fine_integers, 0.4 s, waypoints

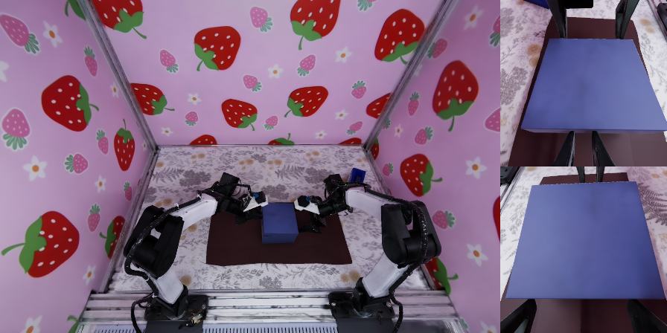R 277 -130 83, -5 78 -62, 100 2 -6, 88. L 286 26 102, 0 -79 -62, -100 -3 3, 16. Camera -117 60 882, 64 0 -77, -1 -100 0
27671,-13002,8275,-16743,-16588,-7453,8802,28627,2567,10208,17094,-16410,8017,1606

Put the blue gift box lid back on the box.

28508,-11802,10104,-16081,-16576,-8676,8754,29131,2819,9006,16802,-16714,8532,1615
